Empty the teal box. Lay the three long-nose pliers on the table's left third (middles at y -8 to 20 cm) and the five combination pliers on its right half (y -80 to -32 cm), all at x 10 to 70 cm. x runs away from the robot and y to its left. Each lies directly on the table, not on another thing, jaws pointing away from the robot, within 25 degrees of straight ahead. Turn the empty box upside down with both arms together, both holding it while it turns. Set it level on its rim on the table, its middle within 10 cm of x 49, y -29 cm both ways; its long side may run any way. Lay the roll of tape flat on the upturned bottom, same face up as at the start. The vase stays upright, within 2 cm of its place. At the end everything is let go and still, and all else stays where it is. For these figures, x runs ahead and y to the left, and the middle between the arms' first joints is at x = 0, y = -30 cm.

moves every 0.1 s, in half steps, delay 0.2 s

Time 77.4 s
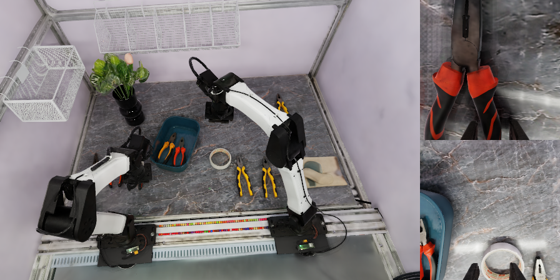C558 R505691389494597522600508495025 L431723341488598512597510521025

R361492473505506528500 L503368484
R371494475503506526500 L502370468494502500500
R401498481501506522500 L498400458488502501500
R423498486501506518500 L498422456486500501500
R458500494499508510500 L500458460486500501500
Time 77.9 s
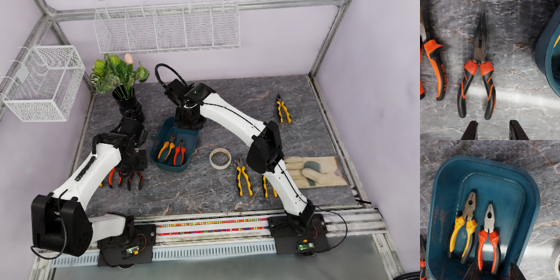C558 R475690382477594526597525498025 L432700344489598518598507521025

R480496503500506506500 L502478468490500501500
R496500504498506502500 L501490478492500500500
R506504502 L503490486
R506506500 L502490492
R506506502 L504490494
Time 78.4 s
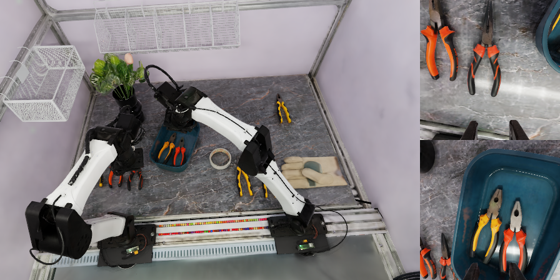C558 R467689381472592527595530497025 L432694340488599512598509520025

R504506502 L504490496
R504504502 L502492498
L502494500
hold
hold
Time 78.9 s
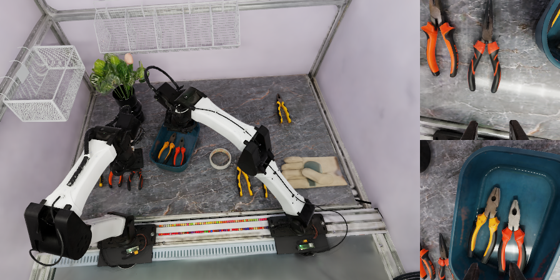C558 R467690380473593526595530495025 L432693339489599512598509520025

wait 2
R504522502496500498508
R508544504492502494508
R516582507487502487500
R519608513483504483500
R517618515483504483500
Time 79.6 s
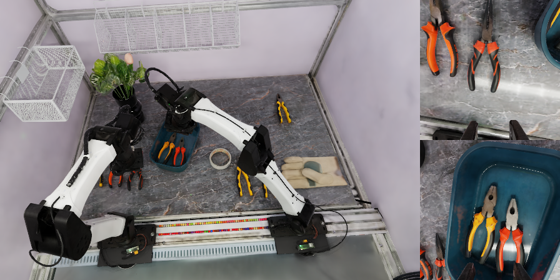C558 R468693380474594525596528494033 L432693339489599512598509520025

R509614515483502485500
R501592510489500489500
R491570510492500494500
R487546509
R485532511
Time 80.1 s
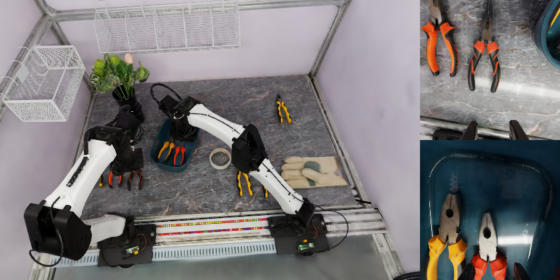C558 R472713382486598515598516489033 L432693339489599512598509520025

R490528507
R489534509
R494532506
R496524504
R500516502
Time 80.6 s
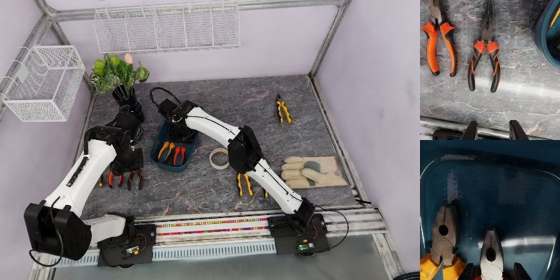C558 R470719384486598514598516489033 L432693339489599512598509520025

R500512500
R500512500
R500512500
R502512500
R502512498
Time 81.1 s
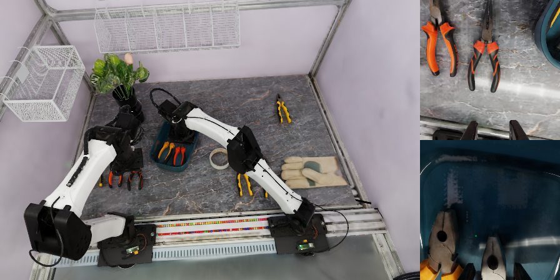C558 R469721384485598515598516489033 L432693339489599512598508520025

R504508498
R502504500
hold
hold
hold
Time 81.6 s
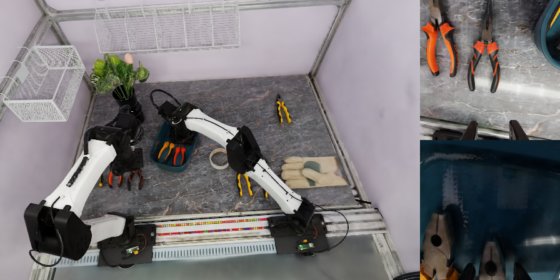C558 R469723384486598514598516489033 L432693339489599512598508520025

R500498500500498500467
R500498500500498500467
R502498500500500500479
R502498500500500500479
R502498500500500500479
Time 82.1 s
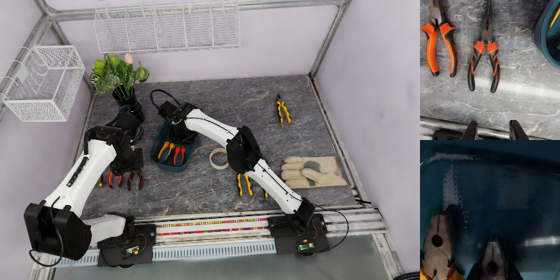C558 R469723384486598514598516489022 L432693339489599512598508520025

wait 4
R502476502502500500490
R504454504504500502490
R506420506510500505490
R504388508518500509490
R514350509525502511490
R526310509531502514490
R570312510527500511490
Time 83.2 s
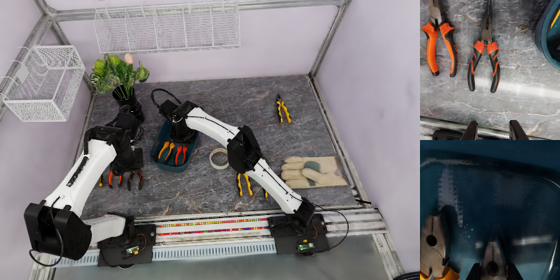C558 R471721385488598514599513489022 L432693339489599512598508520025

R608336508522494509490
R640384507514492505490
R645418514510490503490
R617438518510488507490
R591444513510484509490
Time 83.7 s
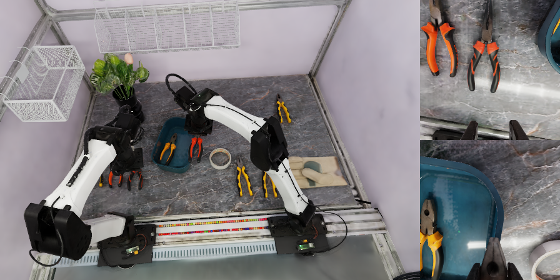C558 R492701384490598519599512491022 L432693339489599512598508520025

R562442509511484511490
R540440504511484511490
R512440505513488513490
R496444504513490513490
R488450503511494513490
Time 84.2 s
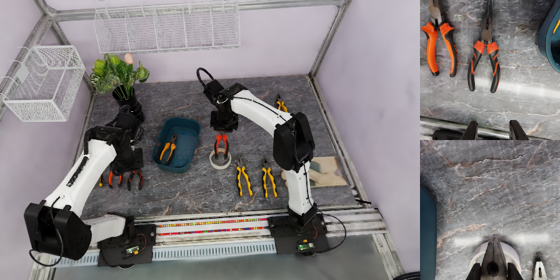C558 R513700385493598516600508494022 L432693339489599512598508520025

R486452501511496513490
R488450501511498513490
R488450503511498513490
R490454503511498511490
R492468502508498508490
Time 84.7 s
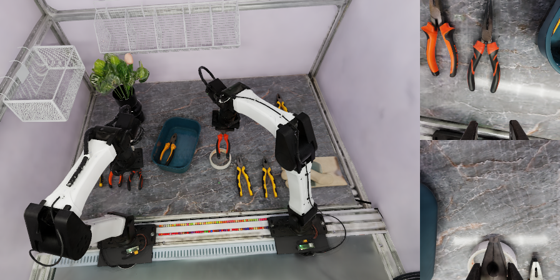C558 R513698386491598517599510497022 L432693339489599512598508520025

R492484502504500504490
R494498502
R496502502
R496502502
R496502502
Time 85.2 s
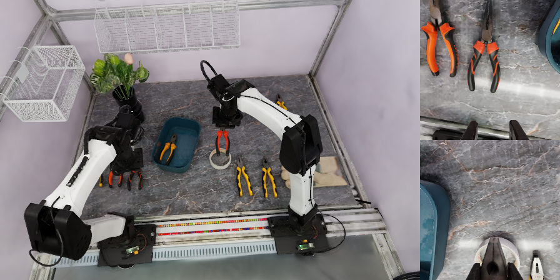C558 R512693386486597521599514499022 L432693339489599512598508520025

R496502502
R498504502
R500506502
R500508502
R500508502
R500508500
R502510500
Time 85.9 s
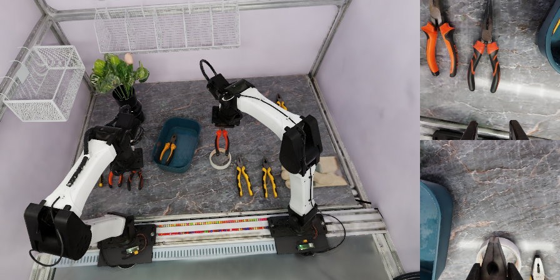C558 R512692386486597521599515499022 L432693339489599512598508520025

R502510500
R502508500
R502506500
hold
hold
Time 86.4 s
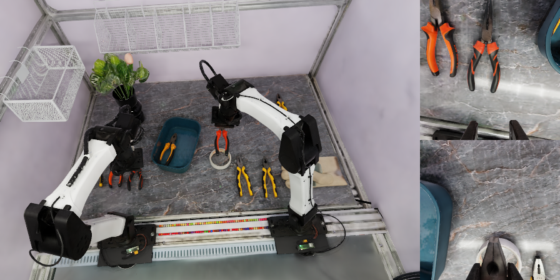C558 R512693386486597521599514499022 L432693339489599512598508520025

hold
R526500505
R550502511500498498490
R585504514498496498490
R617500522
R637484525502492500490
R643472530504488502490
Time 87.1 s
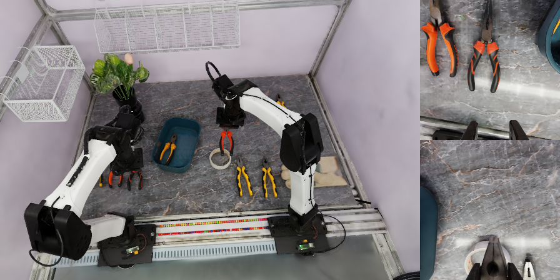C558 R519697388489598517599512497022 L432693339489599512598508520025

R643472528506484502490
R643482522502482502490
R641490515500480500490
R639490515498480500490
R639492513496480500490
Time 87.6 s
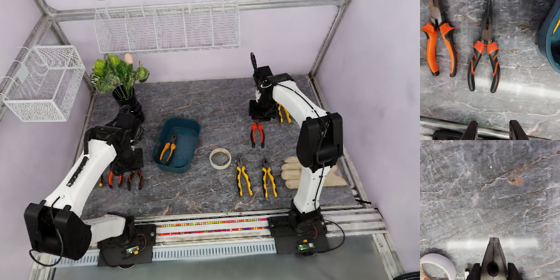C558 R551697397490598517599511494022 L432693339489599512598508520025

R637494515496480500490
R635504521494480500490
R633518519492478500490
R623546514490480499490
R614566512490480501490
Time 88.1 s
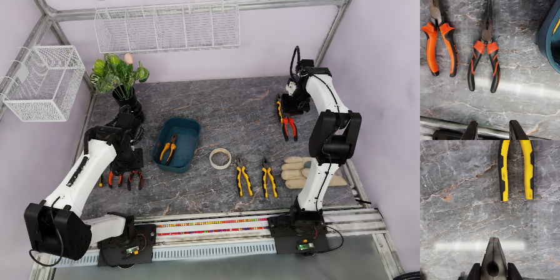C558 R582696403490598517599510497022 L432693339489599512598508520025

R574592504492482502490
R542608504498484504490
R512598503500486504490
R498586502502488504490
R498566506504492502490
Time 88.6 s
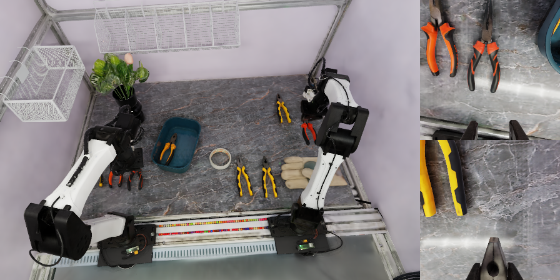C558 R603711405490599511600510500022 L432693339489599512598508520025

R498552504504494502490
R496534500
R496522498
R494516492498496504514
R495514488496496504511
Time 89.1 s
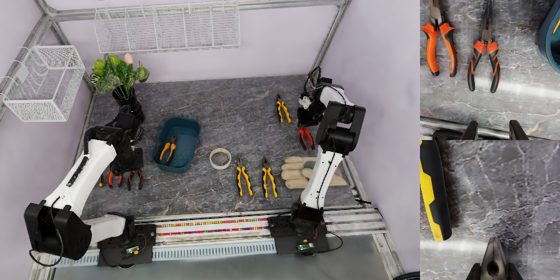C558 R603721407490599513600509503022 L432693339489599512598508520025

R493514486496496506510
R493514486496496504500
R493514486494498504500
R495512488
R498506494
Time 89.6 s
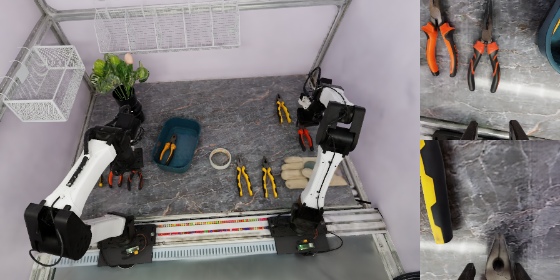C558 R603722407489599513599510505033 L432693339489599512598508520025

R498506494
R498484494
R500460494
R490424493500500502500
R482392495
R446372491506504506500
